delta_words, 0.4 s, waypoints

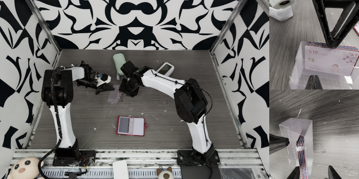R -55 764 434, -42 90 10, 87 43 -23, 41. L -128 787 472, 91 41 -6, -8 1 -100, 0. Camera 839, 1 86 51, 100 -1 0

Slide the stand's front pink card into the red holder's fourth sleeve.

R right 1 down 3 tipaway 0 close 1 L left 7 down 27 near 5 tipnear 1 cw 1 tipleft 6
